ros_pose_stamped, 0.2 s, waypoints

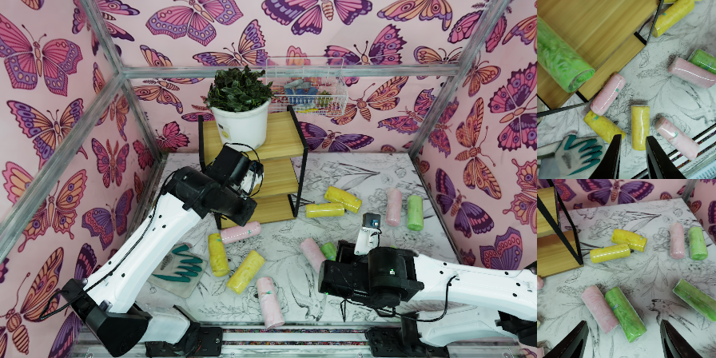R 171 -148 249, 79 -14 -59, -17 -99 0, 66. L 256 135 286, 40 -25 -88, -57 -82 -3, 21. Camera -129 66 867, 64 1 -77, 0 -100 -1
right_pose: {position: {x: 0.1707, y: -0.1480, z: 0.2490}, orientation: {x: 0.889, y: -0.076, z: 0.449, w: 0.039}}
right_gripper: {position: 0.0658}
left_pose: {position: {x: 0.2560, y: 0.1354, z: 0.2858}, orientation: {x: 0.924, y: -0.292, z: 0.237, w: 0.061}}
left_gripper: {position: 0.0211}

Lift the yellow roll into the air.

right_pose: {position: {x: 0.1715, y: -0.1479, z: 0.2495}, orientation: {x: 0.890, y: -0.079, z: 0.447, w: 0.041}}
right_gripper: {position: 0.0659}
left_pose: {position: {x: 0.2460, y: 0.1353, z: 0.2058}, orientation: {x: 0.949, y: -0.291, z: 0.122, w: 0.029}}
